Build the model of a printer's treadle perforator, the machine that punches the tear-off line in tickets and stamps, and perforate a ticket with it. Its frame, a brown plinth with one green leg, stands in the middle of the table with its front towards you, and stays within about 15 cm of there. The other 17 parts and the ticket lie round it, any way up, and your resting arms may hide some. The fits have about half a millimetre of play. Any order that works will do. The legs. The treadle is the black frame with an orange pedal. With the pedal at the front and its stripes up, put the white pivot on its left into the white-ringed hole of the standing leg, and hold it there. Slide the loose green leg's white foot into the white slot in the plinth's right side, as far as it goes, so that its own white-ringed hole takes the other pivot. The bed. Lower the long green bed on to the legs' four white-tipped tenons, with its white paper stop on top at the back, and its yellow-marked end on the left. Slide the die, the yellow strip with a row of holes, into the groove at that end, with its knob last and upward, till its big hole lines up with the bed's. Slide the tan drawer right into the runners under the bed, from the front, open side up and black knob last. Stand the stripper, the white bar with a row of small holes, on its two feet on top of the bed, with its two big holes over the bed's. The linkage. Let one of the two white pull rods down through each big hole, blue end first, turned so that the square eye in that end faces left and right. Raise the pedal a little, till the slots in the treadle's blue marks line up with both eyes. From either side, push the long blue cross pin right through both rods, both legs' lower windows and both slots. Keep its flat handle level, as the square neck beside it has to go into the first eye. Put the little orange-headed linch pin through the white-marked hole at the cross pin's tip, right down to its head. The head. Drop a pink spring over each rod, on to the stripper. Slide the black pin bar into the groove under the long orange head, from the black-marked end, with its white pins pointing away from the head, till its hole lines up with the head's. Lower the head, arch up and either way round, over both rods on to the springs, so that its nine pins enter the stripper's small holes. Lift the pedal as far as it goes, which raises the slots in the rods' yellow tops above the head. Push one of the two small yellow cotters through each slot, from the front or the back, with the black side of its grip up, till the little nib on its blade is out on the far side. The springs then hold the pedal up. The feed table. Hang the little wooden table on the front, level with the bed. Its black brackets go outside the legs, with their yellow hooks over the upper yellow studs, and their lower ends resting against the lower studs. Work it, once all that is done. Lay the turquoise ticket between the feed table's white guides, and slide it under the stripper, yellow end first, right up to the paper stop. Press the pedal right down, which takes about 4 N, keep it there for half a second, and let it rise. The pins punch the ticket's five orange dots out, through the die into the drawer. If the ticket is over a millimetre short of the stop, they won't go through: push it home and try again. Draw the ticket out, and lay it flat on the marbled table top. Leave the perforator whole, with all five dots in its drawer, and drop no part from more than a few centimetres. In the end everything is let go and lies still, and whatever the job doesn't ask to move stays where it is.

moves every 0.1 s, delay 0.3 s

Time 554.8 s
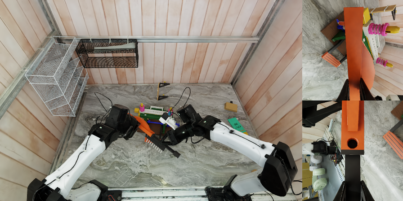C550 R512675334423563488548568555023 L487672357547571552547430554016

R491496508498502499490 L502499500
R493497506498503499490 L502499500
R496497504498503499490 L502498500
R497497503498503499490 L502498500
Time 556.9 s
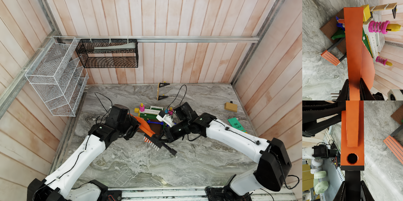C550 R509674336423563489549569553029 L488672356548571551546430554016

hold
hold
hold
R509500492
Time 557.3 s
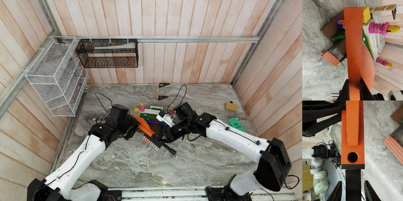C550 R509674336423563489549569553036 L487672356548571552546430554016

R518500484
R527501476
R531501472
R523503479
R520506480497499498500
R519509480496498497500
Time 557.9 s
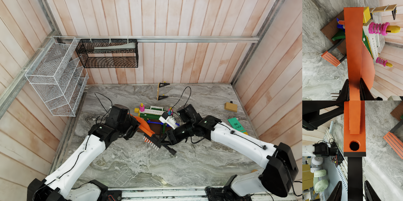C550 R513673333423563490549569554036 L487672356547571552546430554016

R521510478496498497500
R518508480497498498500
R515507482497498498500
R513508484497498498500
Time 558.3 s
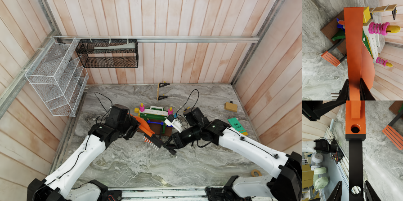C550 R518672329423563491549568554036 L487672356547571552546430554016

R513509484496498498500
R514509484496498498500
R513508484496498499500
R513508484497498499500
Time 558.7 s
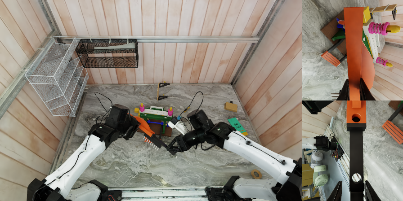C550 R522672326423563491549568555036 L487672356547571552546430554016

R511508486497498499500
R508508488496498499486
R506508490496498499486
R505508490496498499492
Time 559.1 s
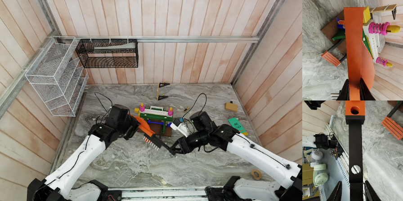C550 R524672324423563492549568555036 L487672356547571552546430554016

R504507490496498499500
R504507490496497499500
R503506491497498499500
R502503494498498500478
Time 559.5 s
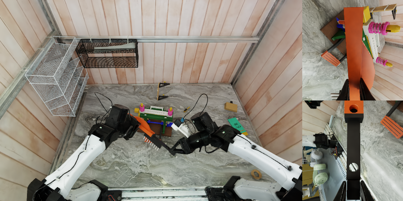C550 R525673323423563492550568554022 L487672356548571552546430554016

R502502496499499500478
R501501498499499500481
R500500498499499500481
R500500498499499500481
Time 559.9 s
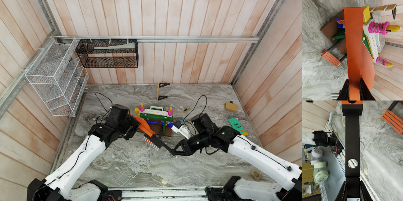C550 R526674322424564489550568553019 L487672356548571552547430554016

R500500498
hold
hold
hold
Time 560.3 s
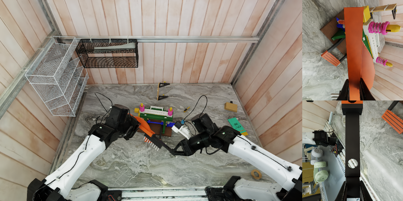C550 R526674321424564489549569553019 L487672356548571552547430554016

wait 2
R496499505
R491498511500500501490
R486498515
R482498517
R480497519 L503498499
R478497521 L506498498500503498490
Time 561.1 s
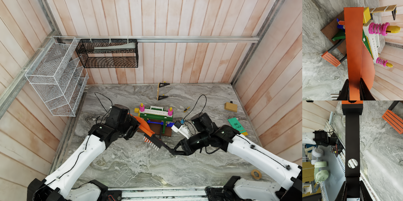C550 R525674322424563488549569553019 L487673357546572552547430554016

R476498524 L509498496499504497490
R475498525503502501490 L513497494499506496490
R473497528504503501490 L516497492498507495490
R472496531505504501490 L519497491498508494490
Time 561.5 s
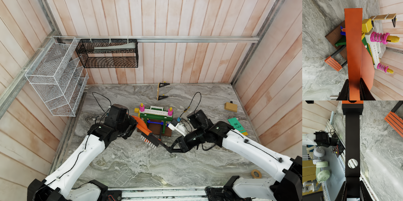C550 R522674324424563484548571552020 L483673358541573555546431556016

R476497528505504500490 L513497494498506495490
R478497526505503500490 L510497495498505495490
R482498522506503500490 L508498496499504496490
R484499521506503501490 L507498497499503497490
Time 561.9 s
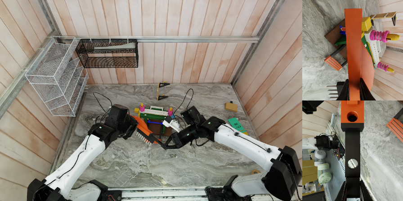C550 R516674329424563482547572551020 L485673358542572554547431555016

R485499520507503500490 L505498498
R484500521507503500490 L504498498
R484500521507502500490 L504498499
R484500520507502501490 L502499500
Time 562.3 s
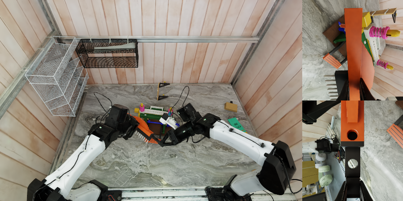C550 R513674332424563482548572550020 L486673357545572553547431555016

R484500520507502501490 L501499500
R484500520507502501490
R486500519507502501490
R488500517507502501490
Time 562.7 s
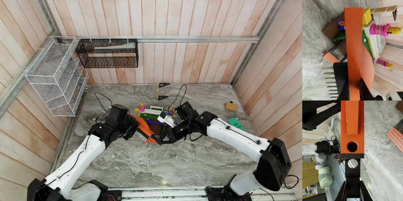C550 R511674334424563482548572549020 L487673356547572552547430555016

R489500515507502501490 L501498501
R489500515507502501490 L501498501
R490500515507502501490 L501498501
R491500514507502501490
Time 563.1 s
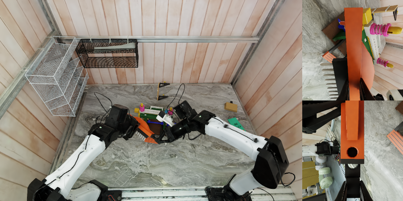C550 R510674335424563482548572549020 L487673356547572551547431555016

R494499511506502501490
R496498508505502500490
R498498507504501500490
R498498506503501501490
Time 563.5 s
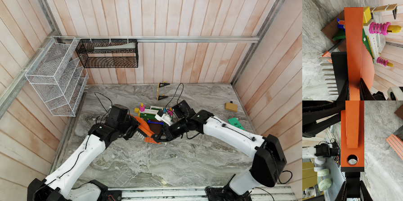C550 R508674337424563484548571551020 L487673356547572551547430554016

R499498505
R499499504
R499499504
R499499504
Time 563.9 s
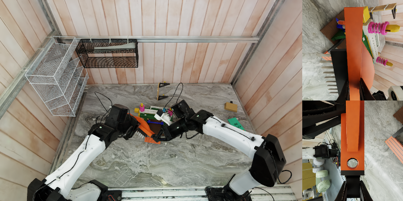C550 R507674337424563485549570552020 L487672356548571552548430553016

R499499503
R499499503
R500499503
R499499502
R499499501
hold
L499502500
L499502499
L499502499
L499502499
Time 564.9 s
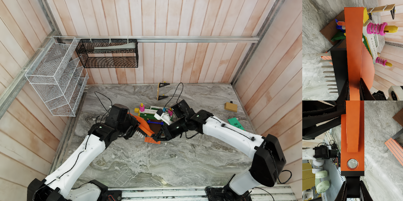C550 R507674338424563486548570553020 L487672357547571552548430553016

L500502499
L500502499
R501501498 L500502499
R501501498 L500502499
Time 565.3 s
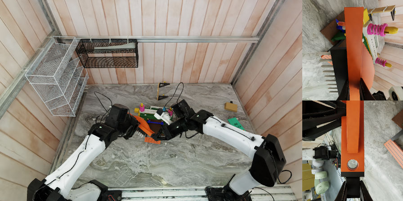C550 R507674339423563487548570553020 L487672357547571552547430554016

R501501498499500499514 L500502499
R501501498499500499514 L500502499
R501501498499500499512 L500502499
R503502494496500498500 L497503500502502505490
R503502494496500498500 L497503500503503505490
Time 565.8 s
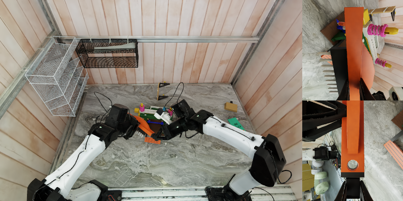C550 R507674339423563488548569554026 L487672357548571552544430555016

R503502494496500498500 L497503500503503505490
R503502494496500498500 L497503500503503505490
R503502494496500498500 L497503500502502505490
R511497496496500498500 L496503500501502504490
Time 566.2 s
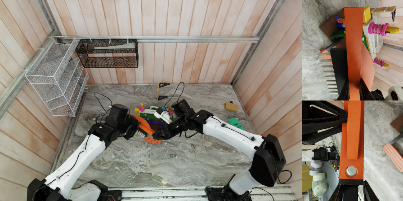C550 R506674340423562489548568556032 L488671357549570552542429557016

R517491498497500499500 L496504500501501504490
R522485500 L495504500500499503490
R526479501 L493504501500498503490
R523481501 L493504502499497503490
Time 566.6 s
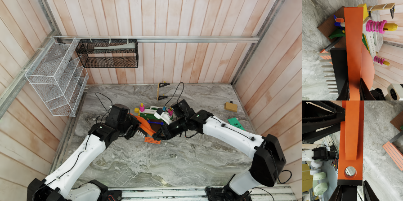C550 R507674339423563488548569554032 L489671356550570551545429554016

R516486498 L493504501499497502490
R509491495 L495504500499497502490
R505491494 L496503501
R504490495 L497502501
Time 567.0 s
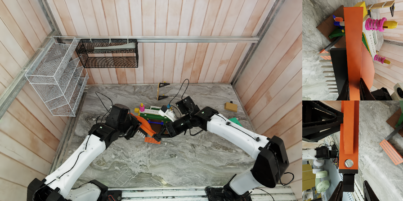C550 R512671341423563488549570553032 L489671356550570551546429553016

R504490496 L498502500
R503490497
R501491498
R501495499
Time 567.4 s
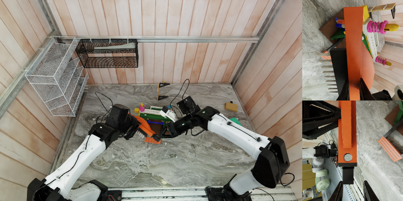C550 R513671340424564487550569552032 L488672356548571552547430553016

hold
hold
hold
hold
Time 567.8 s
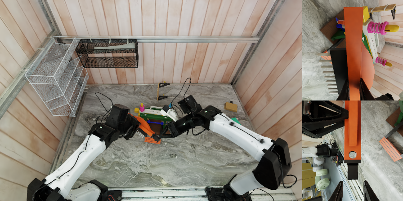C550 R514669340424563488549569554032 L488672356547571552547430554016

hold
R501498503501500499500
R503495506502499499500
R505493509503499498500
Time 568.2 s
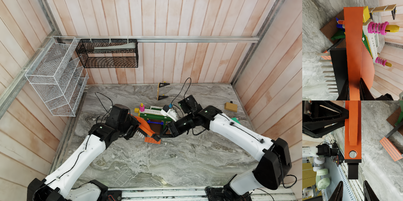C550 R514669339423563487548569554032 L488672356547571552546430554016

R506494511504499498500
R506498510503499497500
R506501509503499496500
R506501511504498496500
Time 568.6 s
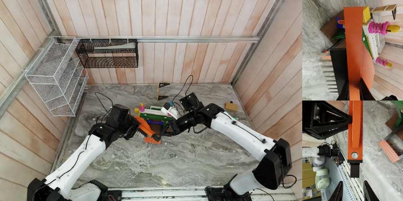C550 R515665341423563489547568556032 L488672356547571552546430554016

R507501513506497496500
R509500516509495496500
R511499517511494495500
R513495522514494495500 L498499502501500501490
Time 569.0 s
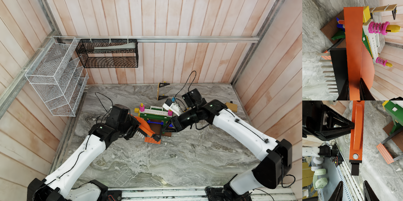C550 R517661344423563491546565561032 L488672356547571552546430554016

R515492526516494495500 L497499504502499501490
R517491529520492494500 L492476525516490501490
R518491530524490493500 L487452547530481501490
R521489534525491492500 L489421558545472495490
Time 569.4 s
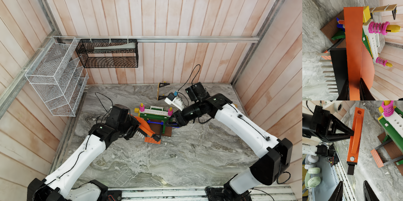C550 R520655349423563496542556571032 L488672356547571552546430554016

R523485538526494492500 L493396560554467488490
R524484540521499492500 L507391543554468478490
R524485538516503493500 L516395528552471470490
R520490532511503493500 L527424512543477466490
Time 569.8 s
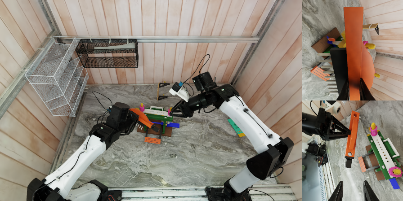C550 R525647359423564507537535586032 L485664366537559572541420544016

R516496527509502492500 L533450504534482465490
R510505517504501493500 L537485504522490472490
R505512511501501494500 L539506505515496478490
R503516507498502495500 L523520512508494486490
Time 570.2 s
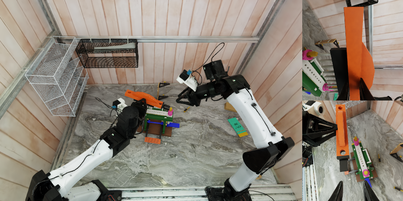C550 R532636370425562521538515591032 L496643373528515595517402511016

R502515507498502495500 L510528518503491493490
R502515507497502496500 L498517518503490494490
R501515507497502496500 L495506516505491493490
R501513506497502497500 L495502511506494492490
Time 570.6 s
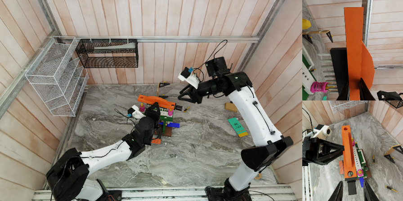C550 R533635372426563523538510592032 L509653375526505596506400504016

R501510505498502497500 L495505509506495493490
R500505502 L494503506505496495490
R500503500 L495498505504496496490
L496491504504497495490
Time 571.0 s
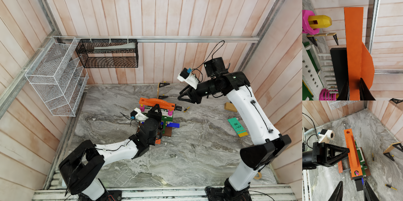C550 R534638373428565523539510591032 L510661378521505598504400504016

L496492504503497496490
L497492503503498497490
L497492504503498497490
L497493503503498497490
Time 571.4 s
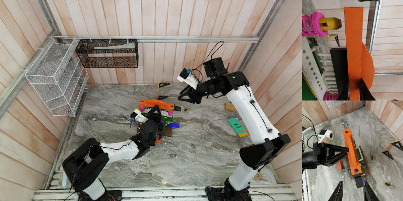C550 R534638374429567524540510591032 L509663379519504598503400504016

L498495503502498498490
L500497501
L501498501
L501498501
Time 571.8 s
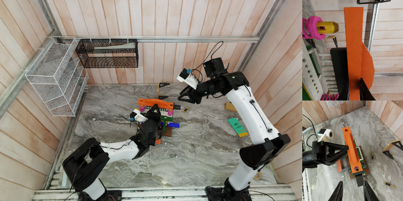C550 R534639374429567524540510591032 L508662379517502598501400502016

L502498500
L502498500
L501498500
L501498500
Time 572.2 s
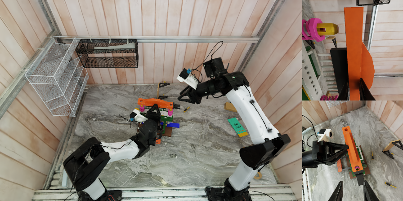C550 R534639374429567524541511591032 L508661380516501599500400501016

L501498500
L501498500
hold
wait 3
L502501499
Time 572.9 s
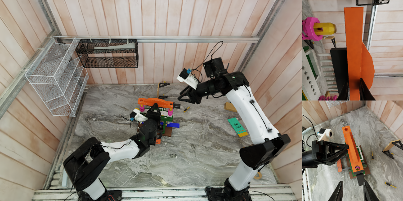C550 R534639374429567524541511591032 L508661380516501599500400501016

L503502498500501501490
L503506498
L501510499
L501510499
L501511499
L500511498
L499513498
L499514497
L498516497
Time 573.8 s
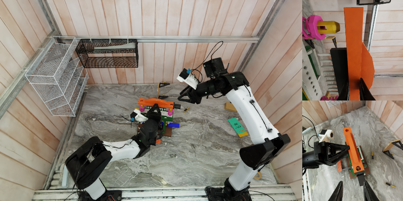C550 R534639374429567524541511591032 L509662380516500599499400501016

L498517497
L498515497
L498512497
L498511496
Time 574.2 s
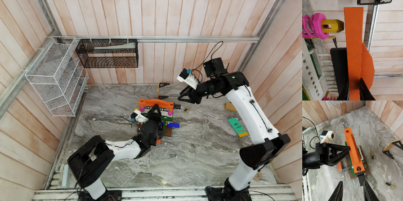C550 R534639374429567524541511591032 L509663380516500599499400500016

L498511496
L498511496
L498511497
L498510497
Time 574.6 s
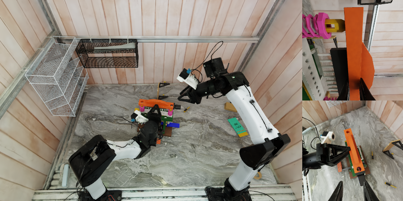C550 R534639374429567524541511591032 L509664381516499599498400500016

L499509498
L500509499
L501505500
L500503500
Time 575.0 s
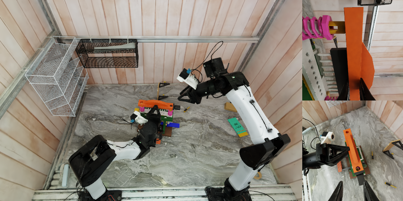C550 R534639374429567524541511591032 L508665380516499599498400499016

hold
hold
hold
L500501500500500499490
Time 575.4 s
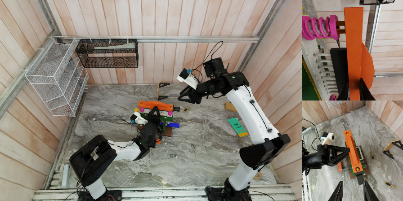C550 R534639374429567524541511591032 L508667380517500599500400500016

L500502500501500498490
L500505500500500499490
L500508500
L500509500500500500490
L500506500
L500502500
hold
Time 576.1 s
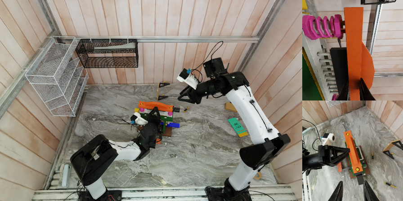C550 R534639374429567524541511591032 L509668380517501599501400501016

hold
hold
hold
hold
